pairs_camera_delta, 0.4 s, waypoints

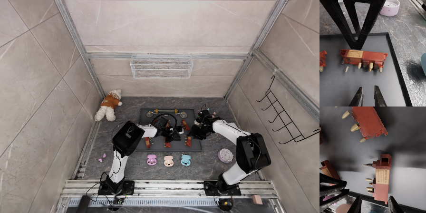R 224 208 907, -41 50 77, 89 41 20, 37. L 135 226 917, 84 42 33, -10 74 -67, 15. Camera 902, 1 -64 -77

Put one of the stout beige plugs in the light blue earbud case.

R: position x=+3 y=+3 z=+16 rotation rx=+2.0 ry=+0.7 rz=+0.1 grip=-1 | L: position x=+11 y=-1 z=-7 rotation rx=+0.5 ry=+6.2 rz=+1.1 grip=+1
